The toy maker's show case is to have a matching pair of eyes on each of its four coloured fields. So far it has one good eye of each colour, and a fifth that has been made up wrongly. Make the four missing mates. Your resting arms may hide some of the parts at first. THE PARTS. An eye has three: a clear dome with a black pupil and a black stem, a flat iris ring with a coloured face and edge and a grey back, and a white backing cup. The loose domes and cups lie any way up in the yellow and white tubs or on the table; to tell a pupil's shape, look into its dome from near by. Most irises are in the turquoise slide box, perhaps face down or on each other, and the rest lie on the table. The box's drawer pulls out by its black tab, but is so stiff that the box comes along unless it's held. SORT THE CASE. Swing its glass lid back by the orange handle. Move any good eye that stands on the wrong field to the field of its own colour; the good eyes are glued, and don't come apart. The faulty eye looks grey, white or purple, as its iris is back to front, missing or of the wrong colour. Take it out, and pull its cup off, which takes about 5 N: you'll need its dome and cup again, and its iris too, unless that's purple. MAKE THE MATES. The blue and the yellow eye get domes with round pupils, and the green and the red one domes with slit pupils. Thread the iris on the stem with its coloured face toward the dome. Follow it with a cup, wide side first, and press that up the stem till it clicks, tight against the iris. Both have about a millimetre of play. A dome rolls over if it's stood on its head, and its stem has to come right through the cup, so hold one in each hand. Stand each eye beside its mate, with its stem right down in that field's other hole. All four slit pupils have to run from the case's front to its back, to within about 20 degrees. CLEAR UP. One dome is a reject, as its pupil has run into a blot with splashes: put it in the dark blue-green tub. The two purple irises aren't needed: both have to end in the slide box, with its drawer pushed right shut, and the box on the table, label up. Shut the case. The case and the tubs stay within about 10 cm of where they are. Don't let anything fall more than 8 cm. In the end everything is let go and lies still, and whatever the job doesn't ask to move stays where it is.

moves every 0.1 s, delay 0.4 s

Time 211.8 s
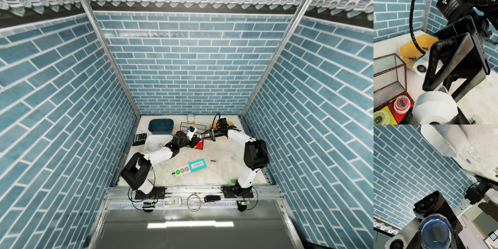C551 R525675361403519488522567429030 L523675359583526549555474420040

hold
L500500499500500500516
L500500499500500500516
L500501500500500500512
R500498500
R500496499
R500497499
R500497499 L492498496
R500497499 L484496491
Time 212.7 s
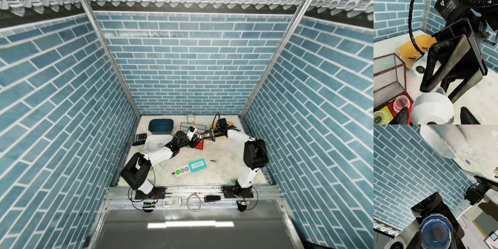C551 R525676361403519488522566429030 L523675359583526548554474420054

R500497499 L478493486
R500497499 L475486486
R500495501507497497490 L468487489501493500500
R499494503514495492490 L461493490500486501500
R498496505518493489490 L454500494498482501500
R496506501516492487490 L450501501498479501500
